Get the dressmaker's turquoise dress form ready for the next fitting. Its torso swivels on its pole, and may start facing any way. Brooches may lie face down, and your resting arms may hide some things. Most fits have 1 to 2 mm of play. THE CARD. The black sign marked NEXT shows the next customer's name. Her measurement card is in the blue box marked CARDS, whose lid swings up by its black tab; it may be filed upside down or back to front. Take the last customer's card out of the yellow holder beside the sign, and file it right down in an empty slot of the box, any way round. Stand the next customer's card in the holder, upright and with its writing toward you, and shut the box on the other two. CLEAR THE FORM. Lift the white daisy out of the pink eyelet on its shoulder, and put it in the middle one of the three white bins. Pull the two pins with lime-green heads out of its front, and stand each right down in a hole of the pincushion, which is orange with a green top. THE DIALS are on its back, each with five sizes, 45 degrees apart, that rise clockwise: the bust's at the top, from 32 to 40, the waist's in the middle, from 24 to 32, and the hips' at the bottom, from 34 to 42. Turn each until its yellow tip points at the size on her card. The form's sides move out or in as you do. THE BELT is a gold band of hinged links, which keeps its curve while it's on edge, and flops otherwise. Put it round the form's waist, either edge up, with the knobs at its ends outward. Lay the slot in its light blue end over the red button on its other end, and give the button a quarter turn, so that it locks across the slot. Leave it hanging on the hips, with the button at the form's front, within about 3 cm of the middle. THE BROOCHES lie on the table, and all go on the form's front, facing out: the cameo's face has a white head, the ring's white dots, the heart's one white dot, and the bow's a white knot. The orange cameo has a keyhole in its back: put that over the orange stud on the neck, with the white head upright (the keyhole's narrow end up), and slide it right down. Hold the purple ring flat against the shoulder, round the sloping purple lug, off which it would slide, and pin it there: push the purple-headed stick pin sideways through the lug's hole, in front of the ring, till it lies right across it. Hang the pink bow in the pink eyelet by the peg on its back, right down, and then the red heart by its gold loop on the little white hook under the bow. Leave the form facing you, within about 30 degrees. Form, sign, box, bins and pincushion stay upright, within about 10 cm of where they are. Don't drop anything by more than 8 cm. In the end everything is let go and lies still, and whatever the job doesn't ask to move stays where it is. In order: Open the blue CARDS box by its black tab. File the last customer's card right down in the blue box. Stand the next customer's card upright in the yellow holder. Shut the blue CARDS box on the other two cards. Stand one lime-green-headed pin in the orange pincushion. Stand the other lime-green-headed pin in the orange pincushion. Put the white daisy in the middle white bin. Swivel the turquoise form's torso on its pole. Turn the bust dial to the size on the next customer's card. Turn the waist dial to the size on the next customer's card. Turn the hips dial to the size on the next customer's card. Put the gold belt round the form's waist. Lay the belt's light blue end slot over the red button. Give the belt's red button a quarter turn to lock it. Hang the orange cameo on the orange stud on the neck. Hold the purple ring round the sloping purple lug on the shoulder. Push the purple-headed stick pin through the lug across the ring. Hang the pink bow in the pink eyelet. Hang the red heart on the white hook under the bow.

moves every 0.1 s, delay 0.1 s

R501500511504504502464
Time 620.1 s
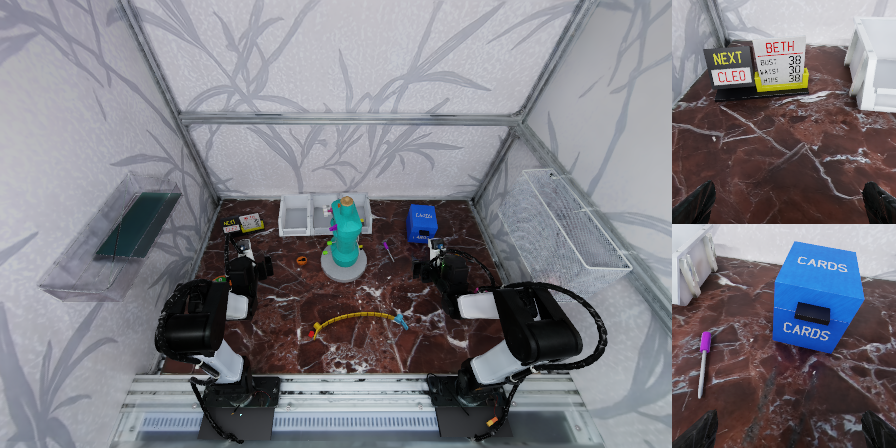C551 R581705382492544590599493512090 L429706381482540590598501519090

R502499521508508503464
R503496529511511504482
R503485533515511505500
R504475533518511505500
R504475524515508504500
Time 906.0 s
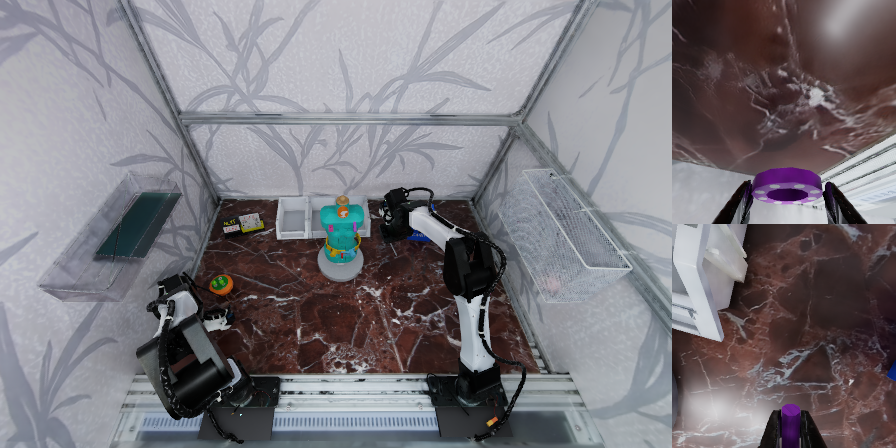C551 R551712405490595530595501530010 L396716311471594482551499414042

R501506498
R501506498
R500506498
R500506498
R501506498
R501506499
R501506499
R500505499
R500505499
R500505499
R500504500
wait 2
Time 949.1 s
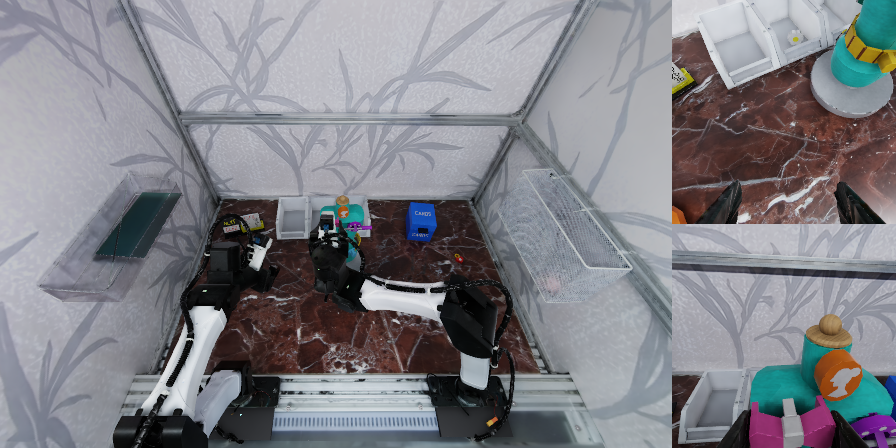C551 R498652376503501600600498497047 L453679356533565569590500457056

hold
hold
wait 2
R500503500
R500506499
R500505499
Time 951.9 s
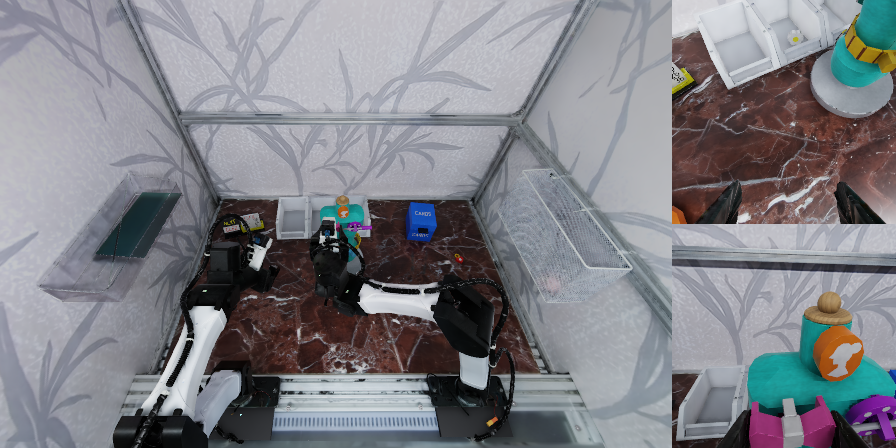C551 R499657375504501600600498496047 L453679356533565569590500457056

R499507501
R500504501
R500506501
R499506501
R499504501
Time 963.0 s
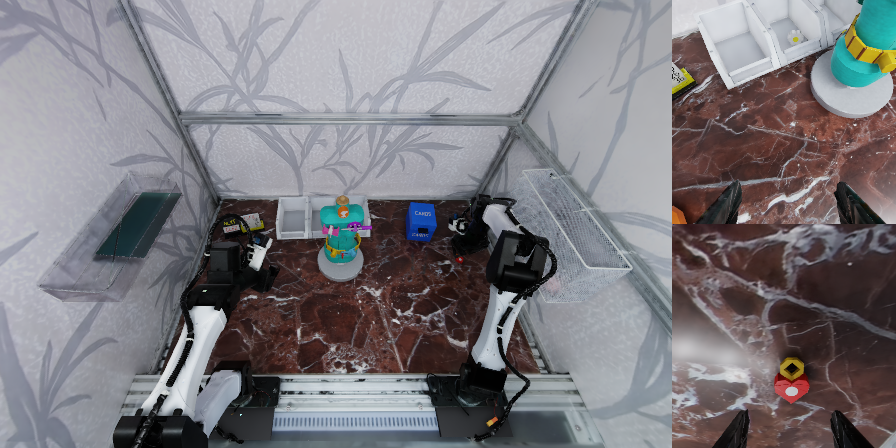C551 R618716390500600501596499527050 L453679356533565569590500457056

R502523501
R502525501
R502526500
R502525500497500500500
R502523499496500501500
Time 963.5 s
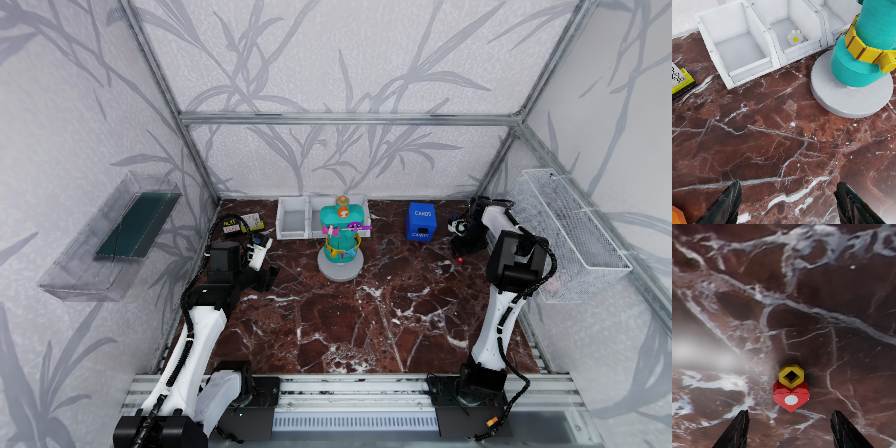C551 R618718390501600502596499528050 L453679356533565569590500457056

R502521499496500501500
R501520499497500501500
R501518500
R502518500
R501516499
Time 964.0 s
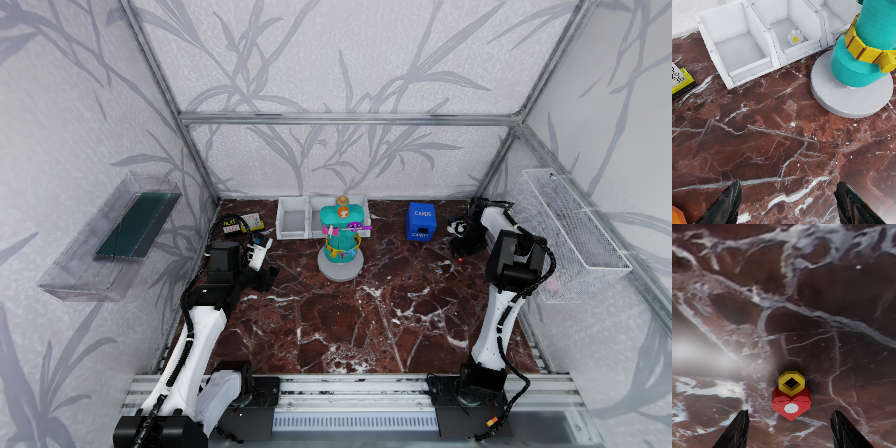C551 R618721391501600501596499528050 L453679356533565569590500457056

R501511499
R500504500
hold
hold
R500499500500500500467
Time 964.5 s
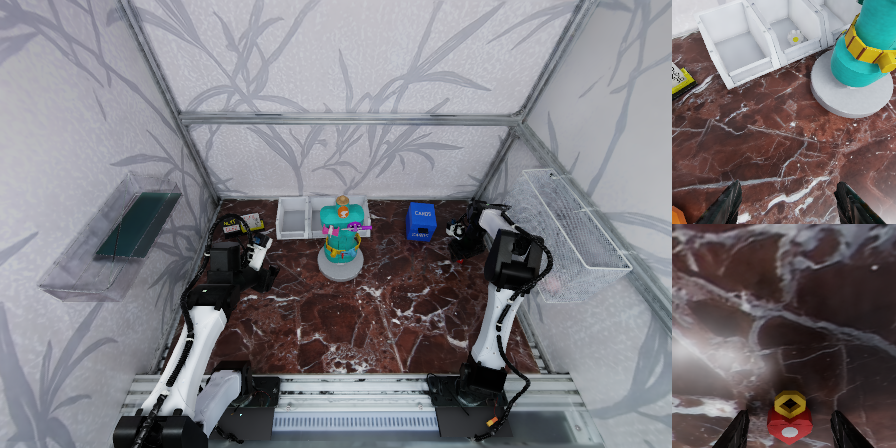C551 R619724391500600499596500527050 L453679356533565569590500457056

R500499500500500500467
R500499500500500500483
R500499500500500500492
R500499500500500500492
R500499500500500500492
R495489500
R490480500
R487470500
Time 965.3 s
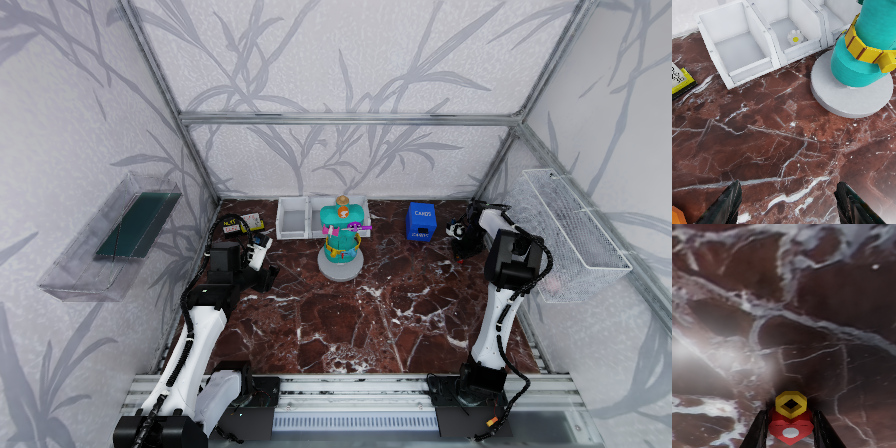C551 R619724390500600498596500527026 L453679356533565569590500457056

R487461502
R488465502
R492472501
R495478500
R497480501503501499490
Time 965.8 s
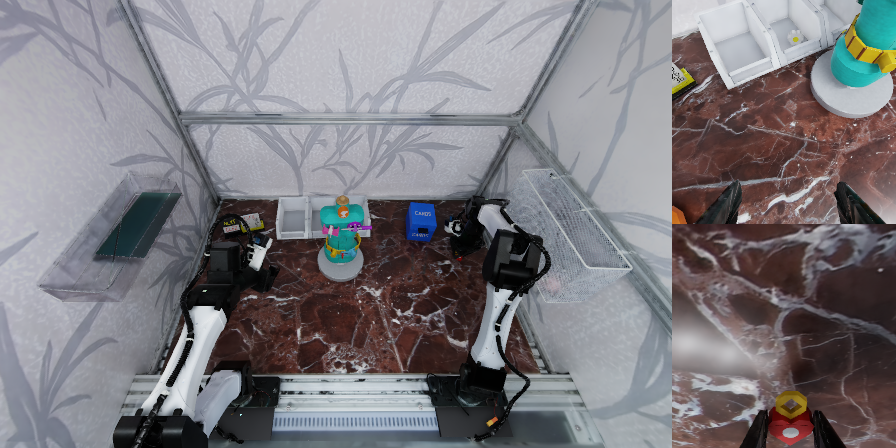C551 R616719390500600496596501529026 L453679356533565569590500457056

R497480503503501499490
R498480504504501499490
R498482504504501499490
R498487503503501499490
R499494502
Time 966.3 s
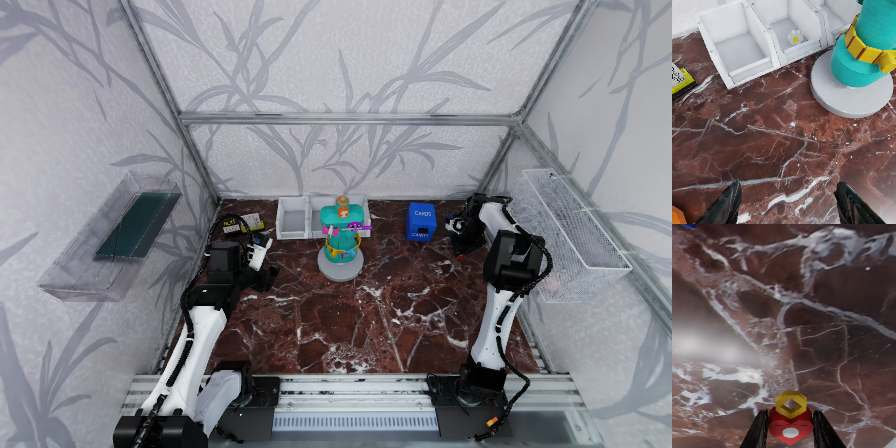C551 R615714391500600499596500528026 L453679356533565569590500457056

hold
R500503499
R501504499
R501504499
R501504499
R501504499
R500504500
R500504499
R500504500
R500504500
R500503500
R500503500
R500503500
R500503500
R500503500
R500503500
R485494489503496497490
R470484478507494494490
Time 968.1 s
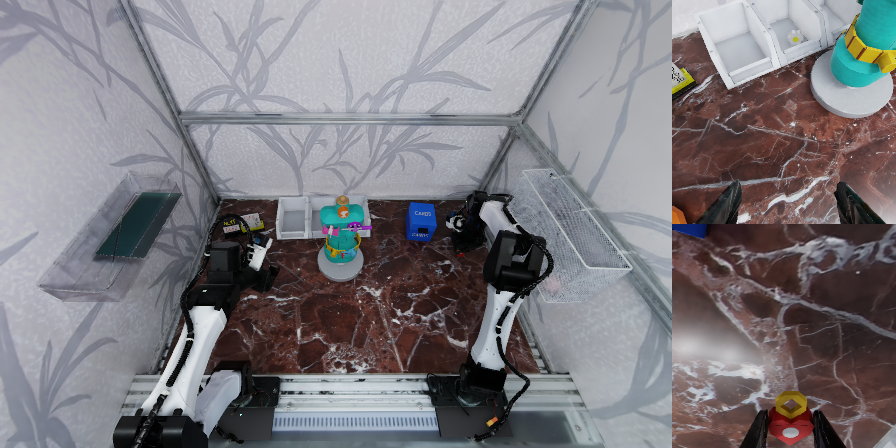C551 R615714390501600499596499528026 L453679356533565569590500457056

R457468470511491491490
R454447479519491489490
R458441486523493488490
R461447483522495489490
R462455479520495489490
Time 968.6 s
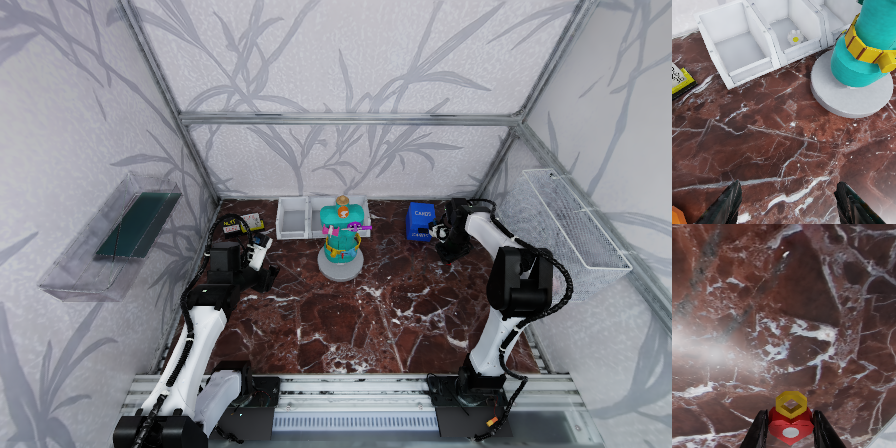C551 R596704377510599509590487540026 L453679356533565569590500457056

R461458477520496488490
R461457478522496488490
R461456479525496488490
R465458481527497489490
R468459483528498490490
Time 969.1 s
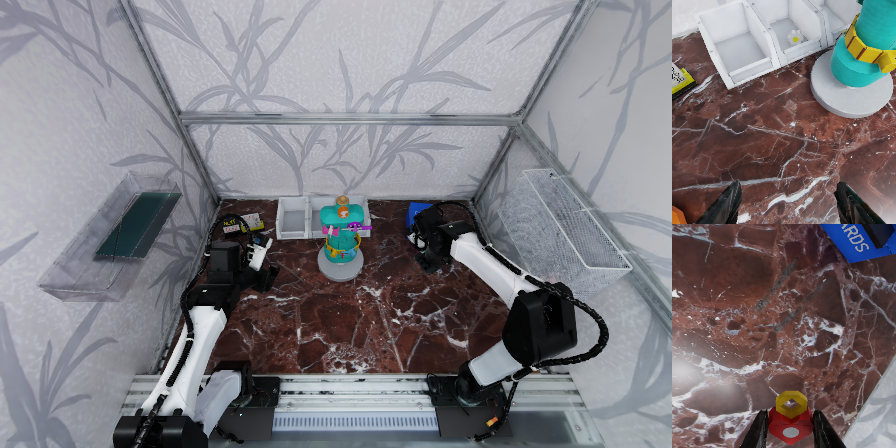C551 R574689364522591536579462549026 L453679356533565569590500457056

R473463489529500492490
R476465493530501493490
R479468496531501495490
R480468498532501497490
R481469502533502499490
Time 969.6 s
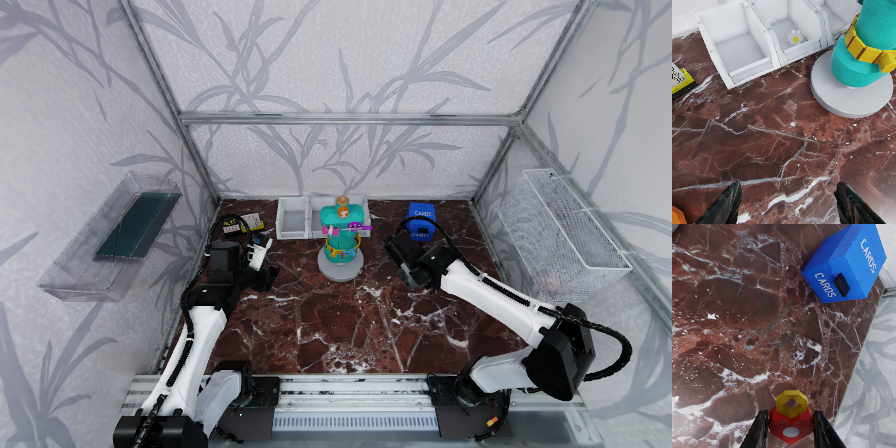C551 R560681358526574563568440542026 L453679356533565569590500457056

R482469505534502502490
R482472508534503505490
R482472509535502507490
R481472511536502510490
R479472512536502512490
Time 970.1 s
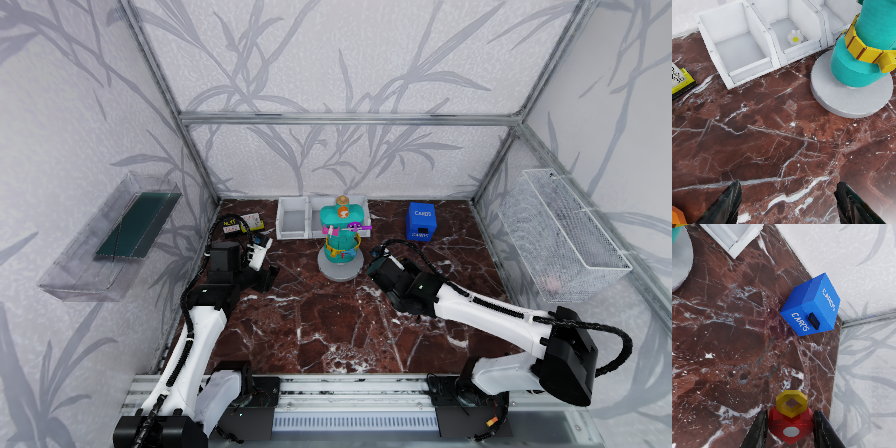C551 R551679358523549584565428525026 L453679356533565569590500457056

R477472514536502516490
R473471515536502519490
R468474515536503522490
R464476514535503525490
R456473511534503532490
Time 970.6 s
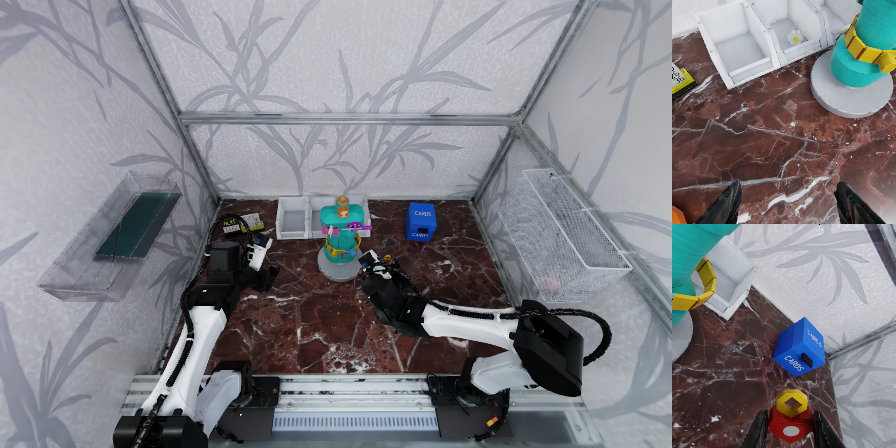C551 R540681362516521596572431503026 L453679356533565569590500457056

R449471508534503538490
R440470502531502543490
R433466498529502547490
R430460492524502548490
R439459487518502545490
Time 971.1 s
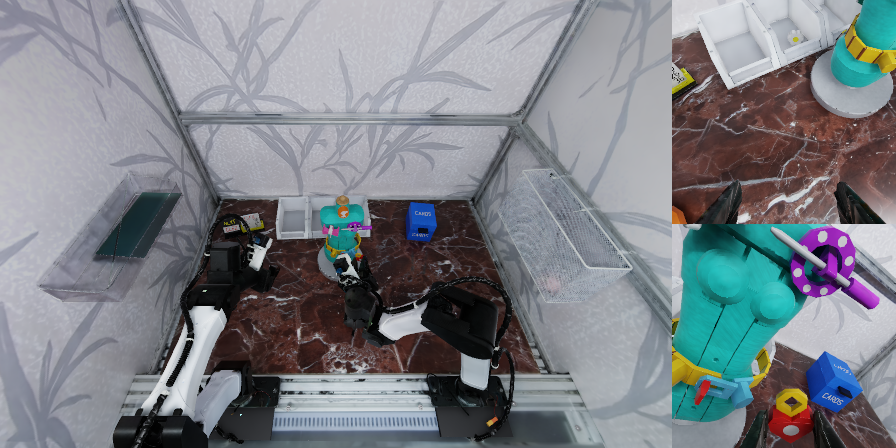C551 R513681364511498599590459489026 L453679356533565569590500457056

R453461488512503539490
R459470493508503533490
R478482509504503522490
R496490522502503513490
R506493519501502507490
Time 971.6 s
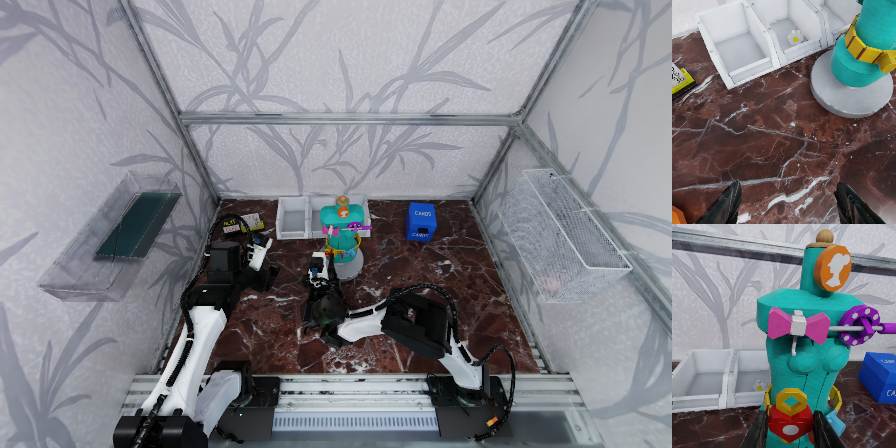C551 R495672363515492599599494485026 L453679356533565569590500457056

R506493515501501505490
R501491506502499504490
R498489501502498504490
R497488500502498505490
R497488500502498505490
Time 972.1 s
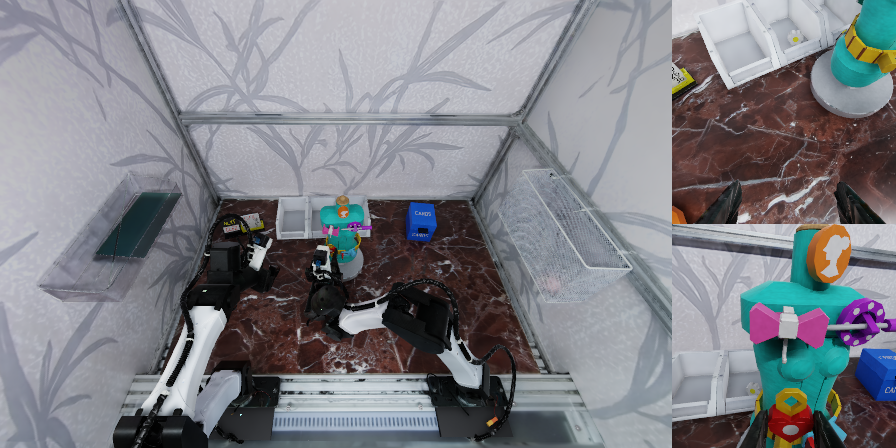C551 R498673367518494598598494481026 L453679356533565569590500457056

R498487500502498504490
R498488499502498503490
R500489499502499503490
R500490499502499503490
R501491499
